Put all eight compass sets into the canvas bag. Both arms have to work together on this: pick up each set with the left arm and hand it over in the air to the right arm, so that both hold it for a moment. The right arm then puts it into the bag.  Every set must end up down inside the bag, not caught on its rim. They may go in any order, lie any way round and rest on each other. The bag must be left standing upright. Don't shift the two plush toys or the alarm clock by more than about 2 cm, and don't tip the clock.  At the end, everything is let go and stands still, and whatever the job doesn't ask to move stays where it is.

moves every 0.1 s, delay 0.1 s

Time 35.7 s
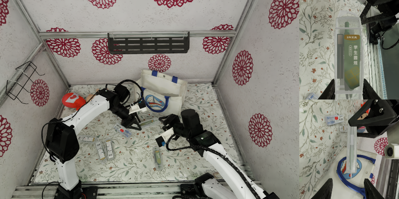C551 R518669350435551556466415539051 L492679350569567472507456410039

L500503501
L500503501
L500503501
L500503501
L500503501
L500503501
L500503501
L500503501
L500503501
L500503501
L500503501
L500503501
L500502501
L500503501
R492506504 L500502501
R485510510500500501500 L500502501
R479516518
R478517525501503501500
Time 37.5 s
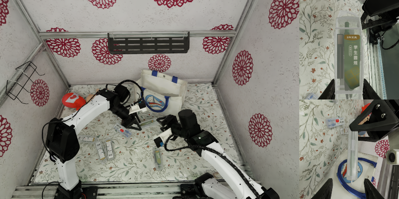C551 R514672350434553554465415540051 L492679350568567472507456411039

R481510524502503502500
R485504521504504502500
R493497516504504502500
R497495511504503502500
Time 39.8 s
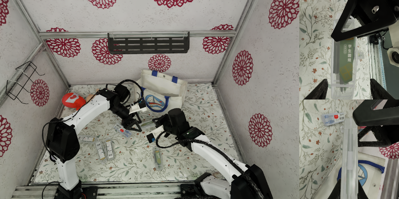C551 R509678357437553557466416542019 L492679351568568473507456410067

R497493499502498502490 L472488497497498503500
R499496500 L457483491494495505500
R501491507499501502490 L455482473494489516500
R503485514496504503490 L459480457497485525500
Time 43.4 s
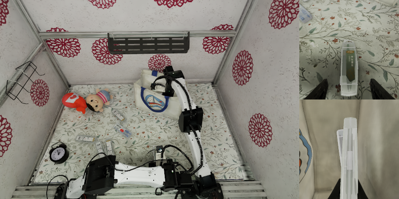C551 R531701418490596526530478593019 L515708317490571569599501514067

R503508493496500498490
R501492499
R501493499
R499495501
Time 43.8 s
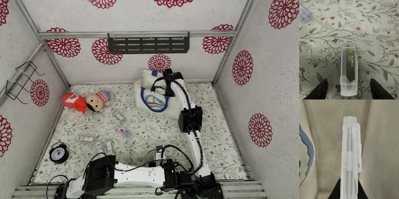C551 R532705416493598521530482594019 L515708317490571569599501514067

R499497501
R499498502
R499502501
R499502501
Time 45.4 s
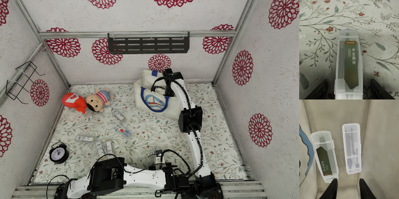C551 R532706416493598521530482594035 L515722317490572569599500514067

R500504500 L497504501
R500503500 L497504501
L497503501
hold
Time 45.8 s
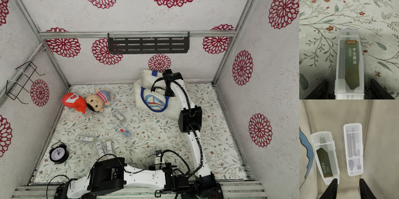C551 R532707416492598519530484594035 L515722317490572569599500514067

R500496502501500500516 L500501500500499501460
R500495502502500500516 L500501500500499501460
R500496501501500500509 L500501499500499500460
R501498499 L499501499500499500460
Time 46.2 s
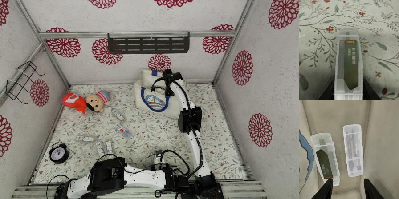C551 R532708416492598520530483594051 L515722317490571569599501514040

R501493500 L499501500500499500460
R501494500 L499501500500499500460
R501494500
R500492501
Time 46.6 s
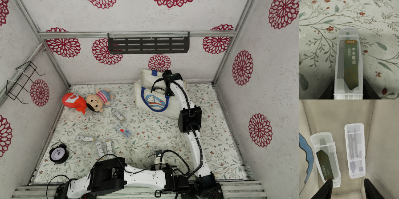C551 R532709416493598518530485594051 L515722317490571569599500514040

R497479503505499503500 L500496500
R493470505507498505500 L500491500
R489459507510497509500 L499478500498501500490
R485452508512496513500 L499464501497501500490
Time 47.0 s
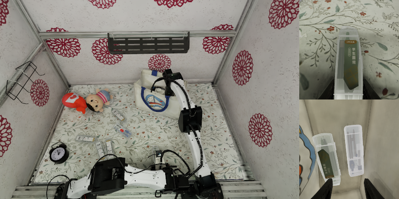C551 R531705416491597521530483594051 L515722317488571569599501515040

R483448508513494515500 L498447505490505497490
R481447507513493516500 L496431510483509494490
R485448507512492516500 L493425519476514490490
R489451505511492516500 L488430523473519489490
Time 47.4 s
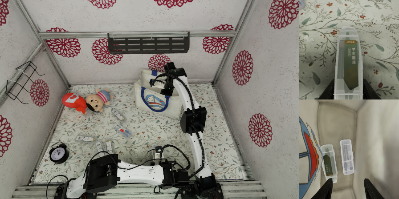C551 R526689418476592532529475592051 L514713318491579561599502512040

R496448501511492518500 L487447521473526489490
R501449495509492519500 L491461517475532488490
R509440489510492522500 L496469514478537484490
R514431486512492526500 L500468514482539479490
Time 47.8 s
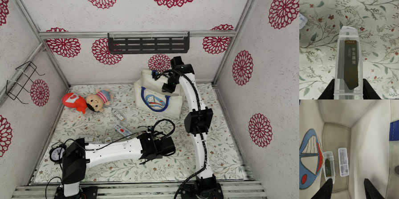C551 R526674417460583538529472591051 L506699328505593537600496497040

R521434473511491526500 L502465515488540475490
R525437463512491526500 L505462515493541471490
R517457454512491518500 L506461515498542468490
R508473452514490510500 L507461516502541466490
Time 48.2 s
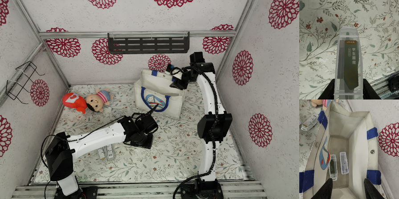C551 R537656407441569543534472590051 L500695335527595513593477472040

R497492452517490500500 L507461516508540464490
R492504454520489494500 L507459516512540462490
R490518456524489487500 L506458515516538460490
R488524460528489483500 L506455517520537459490
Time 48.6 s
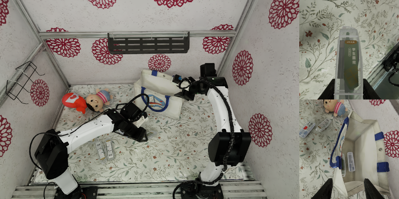C551 R538654387437562546528463589051 L495693341551586497574455449040

R483534462532486477500 L505454516524534459490
R481540465535485473500 L504453515527533458490
R472537462539479471500 L504455512527529460490
R465530460542475471500 L504457511527526463490
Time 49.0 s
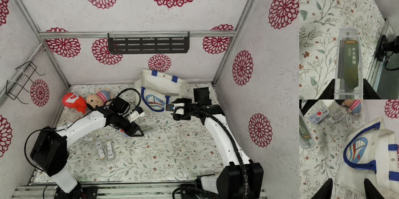C551 R531667367440562551504439579051 L492690347572568490544444430040

R466507464539475478500 L505461507525521469490
R470490469534478485500 L506466505522518473490
R483483485524486492500 L506472502517514479490
R490489493515492495500 L505476502514510483490
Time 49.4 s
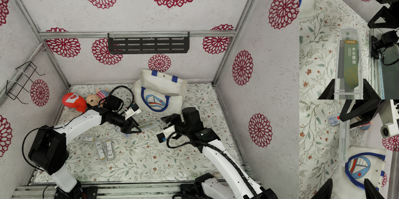C551 R519671350436555554471418549051 L491685350584553487520448417040

R497499501507497496500 L505477501512508486490
R499505504503499497500 L504478501510506488490
R500506505502500498500 L504479501509505489490
R500505505 L504480501509505490490
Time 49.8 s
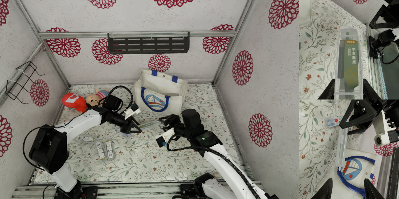C551 R518668348434552555467415541051 L492684350585550485515450415040

R499505505 L504480502509504490490
R499504505 L503482501508504491490
R499504504 L502485500506503493490
R499504503 L501488499504502495490
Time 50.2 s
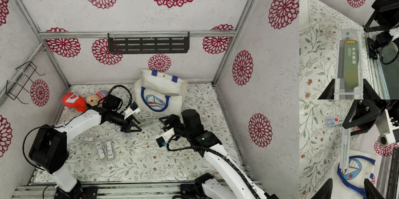C551 R518668349435551556467415540051 L492682351588545485509453412040

R499502502 L501491499503501498490
L500493499
L500496500
hold
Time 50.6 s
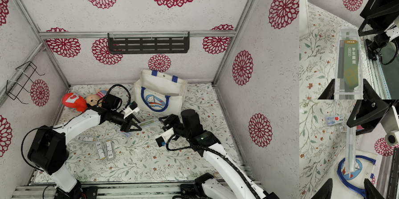C551 R518669350435552556466415540051 L493679351589543485506456410040

hold
hold
R493505505
R485509510
R478515517
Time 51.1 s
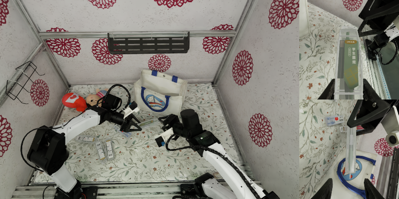C551 R516670350435552555466415539051 L492679350589543485506456411040

R477516522
R481511521501503502500
R486505519502503502500
R492498512503503503500
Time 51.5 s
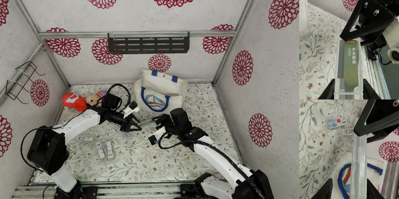C551 R509677355435555553463416541051 L492679351589543485506456411040

R497496508502503503500
R499495504502502503460
R500497502500502502460
R500499501500501501479
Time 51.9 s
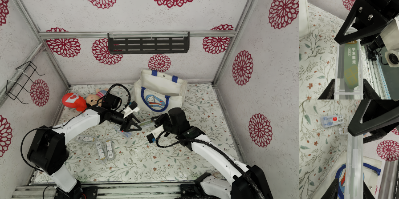C551 R507676357435552556465415539026 L493679350589543485506456411040

R502502499499501500493
R502502499499501499493
R502502499499500499493
R501502499
R501502499
R501502499
R501502499
R501502499 L500500501500499500528
R501502499 L500500501500499499528
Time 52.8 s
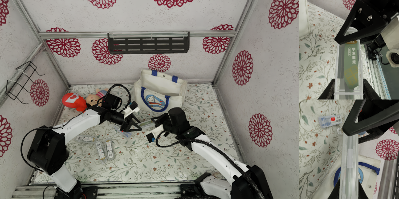C551 R507676357435551556467414539019 L493679350589543485507456411041

R501502499 L500500501500499499526
R499497502 L499502499
R498493503503500502490 L498503498
R498493503503500503490 L498503497
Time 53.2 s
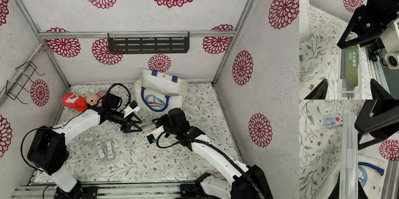C551 R508678356437554555464416542019 L493678351589542486507457410067

R498493503503500503490 L498503497
R498494503502500502490 L489501498498500501500
R498495501 L481499500
R500489507499502503490 L463504499487493504500
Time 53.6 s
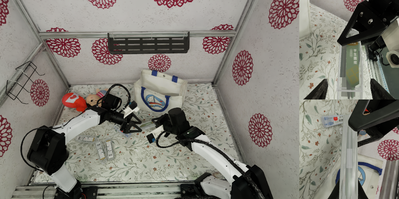C551 R508677357436553556465415540019 L491679352589543487508456411067

R502482514497505504490 L450509496476487506500
R506463533492510508490 L452514495467480512500
R510447548487514512490 L460518494461476518500
R515442558482517515490 L474521495460473524500
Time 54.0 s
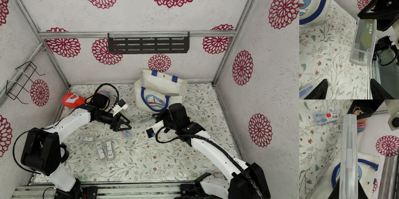C551 R509670364438551559471415544019 L476682355588548494527441424067

R517447557477517516490 L480523497461471529500
R517464555472517515490 L484522503465468533500
R517478553469516515490 L486523506468466536500
R518498551468516513490 L489527505471463538500
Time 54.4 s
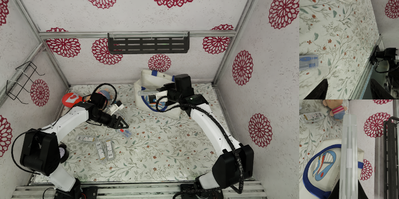C551 R514648388442550565495419558019 L470687355575566497560431459067

R519511549467517512490 L488532505472460539500
R518529545466517509490 L487536506476456540500
R516541542466517507490 L486535508481454541500
R513559533466516502490 L486533508488452541500
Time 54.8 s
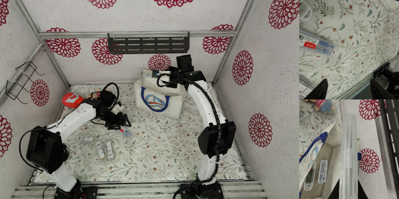C551 R520647410448559562515435575019 L470693357549587501587451500067

R511572526466515499490 L486531509493451540500
R509578513469513495490 L485530509500449539500
R508577504472512492490 L484529510506449539500
R508570494475510490490 L483527510512452537500
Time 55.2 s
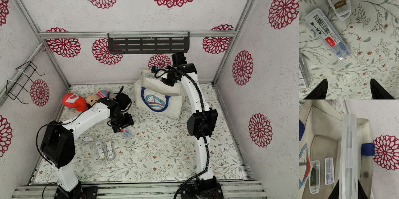C551 R522666422456574551525456586019 L470701359514599508589483542067

R506560492479509489490 L483523510516455535500
R505557487480507488504 L482517509517464529500
R505557483481507488490 L482511507515472524500
R510557481481507486493 L482506504511482518500
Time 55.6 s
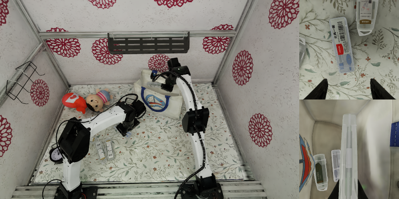C551 R524684423467585540529469590019 L471708362483596520569498572067

R516556480481507485493 L485502503507489514500
R517547484485506485493 L487502500503495512500
R517543484486505486490 L490503498501498511500
R513531484489503489490 L491504497499500510500
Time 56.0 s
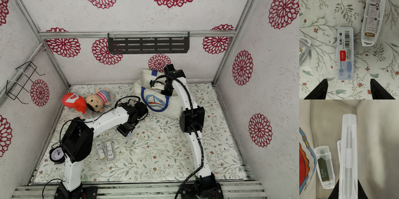C551 R527698420481593530531477592019 L469707364474593525559495580067

R509524485490502492490 L492505496499500510500
R505519486491501494490 L493504496498501508500
R503513489493501496490 L494502497499501505500
R501511489494500497490 L496499499
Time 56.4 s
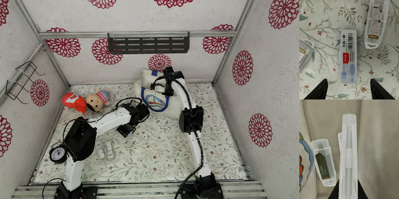C551 R530702419487596527531478592019 L467709363468592524559500581067

R501511489494500498490 L498499500
R501511489494500498490
R500506490495500498490
R500504491496500498490
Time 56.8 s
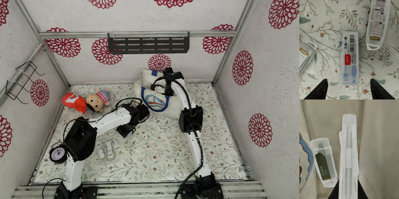C551 R530704419488596525531480593019 L466709363466591524559501580067

R500503493497500499490
R500503496
R501502498
R501501499
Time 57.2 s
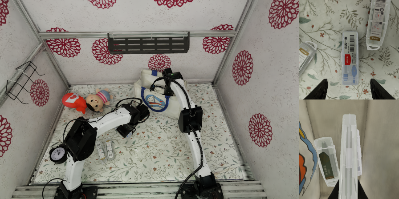C551 R530705417489597522531482593019 L466709363466591524559501580067

hold
hold
hold
hold
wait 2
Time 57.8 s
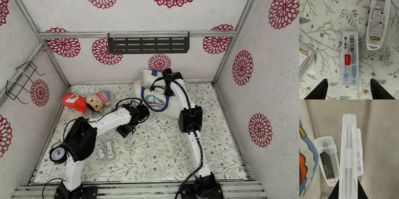C551 R530705416489597521531483593019 L466709363466591524560501580067

R501498501
R501497501
R500497501
R500498501500500500518 L502506500
R500498501500500500518 L503514501
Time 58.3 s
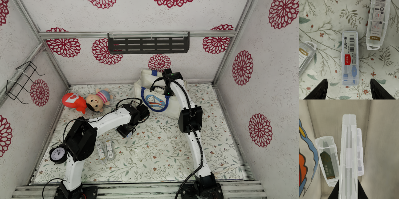C551 R530705416490597521531483594021 L466709363466591524560501580067

R500499501500500500513 L503523501500499500500
R500508497 L503531501
R498506497498499501500 L503533501
R495499500500499504500 L502534501
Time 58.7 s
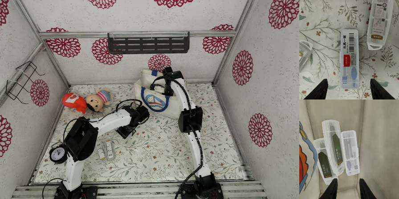C551 R530702417489596524531480593035 L466713363467591525560500580067

R491484504504498508500 L503529501
R485465509510497512500 L503524501
R482453510513495514500 L502518501
R483441511515495515500 L501514500
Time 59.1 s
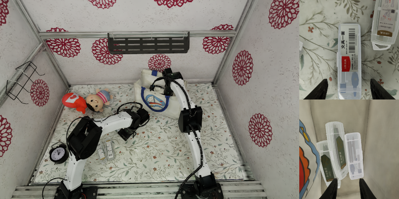C551 R528704417485596522531484594035 L467719363467591525560500580067

R484432511517494515500 L501512499
R486430510518493514500 L500512498
R489430507518492512500 L499512498
R491429506519491511500 L499512498
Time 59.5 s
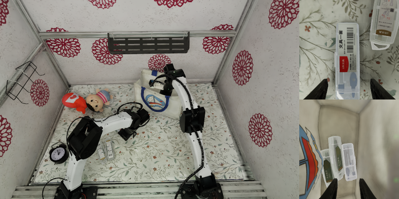C551 R524693419473592530530478593035 L467720363468591525560499580067

R493428503520490510500 L499510498
R496426500521489509500 L500506499
R499422491522488507516 L500501499500499500460
R501420485524486506516 L501499500500500500460
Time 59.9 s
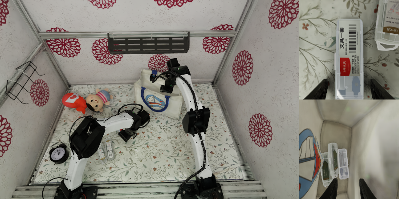C551 R523679419465585538525469592039 L467722363466591523559501581058

R504424473525484503509 L501499500500500500460
R506427467526483501500 L500499500500500500460
R507437460526484498500 L500489500500500500460
R507444458526484497500 L500478500500500500460
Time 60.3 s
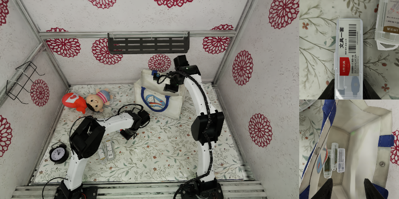C551 R526663408458579546514456589051 L467722363466591523559501581040

R507459454525484495500 L505456497493512496490
R507466454525485495500 L510436495488523491490
R506477452525485494500 L514431492483536485490
R504481451526485494500 L516432489481545481490
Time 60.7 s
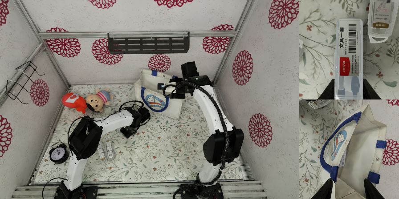C551 R530657390456573552500442582051 L470714362472594520568505573040

R500488450526484494500 L514446487482551480490
R495493450527484494500 L515458486483555480490
R488500450527482495500 L519464485487558478490
R480506449527480495500 L523463487491559474490
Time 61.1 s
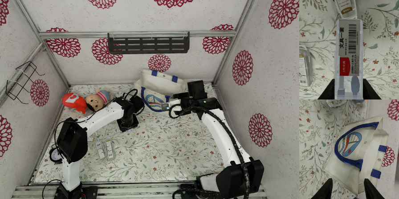C551 R532660371454567558485430570051 L474701359496600509593501536040

R473508455525479497500 L524460489497559471490
R468509461523479499500 L524458490501558468490
R468504474519482502500 L525458491506558466490
R471500483516484503500 L526458492509557464490
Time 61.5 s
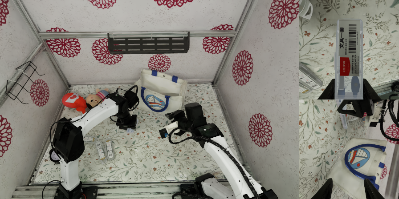C551 R525670353444561556469422554051 L479696356519598494597480485040

R479491494513490504500 L527458492513556462490
R485487498511493504500 L527457492516554460490
R490484500510495504500 L527456493520552457490
R493484501508496503500 L527455493522550455490
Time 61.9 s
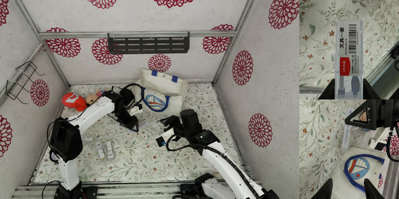C551 R519673349439557554465419546051 L484691353541589481568456442040

R494485500507497503500 L524458494522543458490
R495486500507497503500 L521461494520536462490
R495486500507497503500 L516467496516525470490
R495486500506497503500 L512472498512517476490
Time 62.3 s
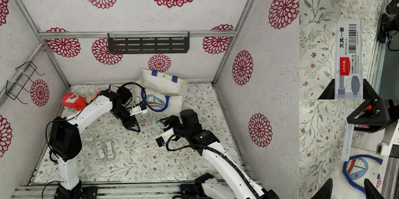C551 R519672350438556555465418545051 L490686351558577473525451417040

R496489499505497503500 L508476500509510482490
R497493499503498502500 L505478501507506486490
R498496499 L504479502505503488490
L504479502505502489490
